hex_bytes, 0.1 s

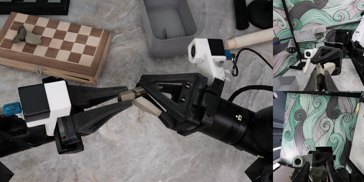R 20 336 174, -92 -20 34, -16 98 15, 30. L -15 330 152, 95 -19 25, 29 21 -94, 14. Camera 630, 2 90 44, 100 -2 0

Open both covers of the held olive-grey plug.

80E7FE8077F9750802B978017F37FF7798047DAFFF
